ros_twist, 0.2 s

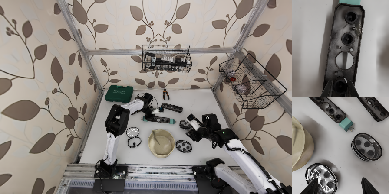R 211 -205 149, 48 36 -80, 60 -80 -1, 60. L 375 26 49, 1 -44 -90, -100 -1 0, 20. Camera -145 48 887, 66 4 -75, 1 -100 -4

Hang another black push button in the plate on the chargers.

right_twist: {linear: {x: 0.000, y: 0.000, z: 0.000}, angular: {x: 0.00, y: 0.00, z: 0.00}}
right_gripper: {position: 0.060}
left_twist: {linear: {x: 0.000, y: -0.002, z: 0.002}, angular: {x: 0.00, y: 0.00, z: 0.00}}
left_gripper: {position: 0.017}
